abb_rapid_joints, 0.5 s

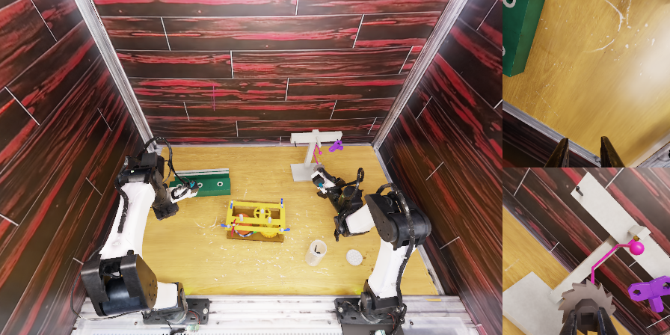R joints 8 112 33 79 -9 -43, 454 -212 144, 96 29 1, 21 -69 69, 18. L joints 7 80 74 -74 1 67, 268 337 183, 19 1 -98, -85 -51 -16, 23. Camera -124 62 885, 63 0 -77, 0 -100 -1
T_ROB_R: MoveAbsJ [8.3,112.3,33.3,78.8,-9.0,-43.5], vmax, fine, tool0;
T_ROB_R: g_MoveTo 17.9;
T_ROB_L: MoveAbsJ [7.5,80.3,74.4,-73.6,1.1,66.9], vmax, fine, tool0;
T_ROB_L: g_MoveTo 23.4;

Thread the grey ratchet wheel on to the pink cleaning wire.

T_ROB_R: MoveAbsJ [8.3,112.3,34.5,79.0,-9.2,-43.4], vmax, fine, tool0;
T_ROB_R: g_MoveTo 0.0;
T_ROB_L: g_MoveTo 23.6;
